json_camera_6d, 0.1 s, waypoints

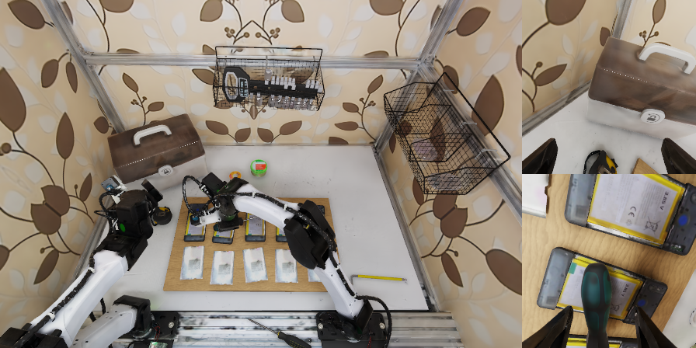R -127 164 922, -21 47 86, -26 -87 41, 58. L -389 56 802, -47 -47 74, 80 -58 14, 92. Camera 894, 1 -61 -79
{"right": {"position": [-0.127, 0.164, 0.922], "rotation": [-0.942, 0.143, -0.303, -0.265, -0.872, 0.412], "gripper": 0.058}, "left": {"position": [-0.389, 0.056, 0.802], "rotation": [-0.364, -0.664, -0.653, 0.803, -0.579, 0.142], "gripper": 0.092}}

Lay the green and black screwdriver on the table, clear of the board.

{"right": {"position": [-0.127, 0.171, 0.932], "rotation": [-0.944, 0.139, -0.298, -0.257, -0.876, 0.408], "gripper": 0.057}, "left": {"position": [-0.389, 0.056, 0.802], "rotation": [-0.364, -0.664, -0.653, 0.803, -0.579, 0.142], "gripper": 0.092}}
